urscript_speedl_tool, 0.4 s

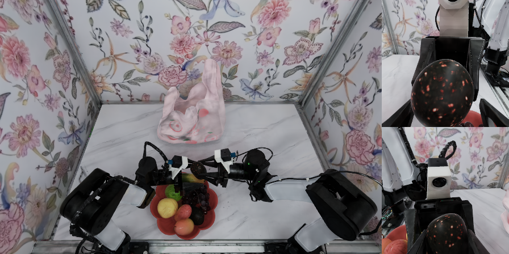R 37 673 365, -100 0 8, 8 1 100, 48. L 27 707 361, 100 1 9, 9 -2 -100, 81. Camera 868, 0 77 64, 100 0 0

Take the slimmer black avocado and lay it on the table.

speedl(in_tool([-0.001, 0.000, 0.000, 0.00, 0.00, 0.00]), a=5) # right
rq_move(145) # right
speedl(in_tool([0.001, -0.001, 0.001, -0.01, -0.01, 0.00]), a=5) # left
rq_move(86) # left
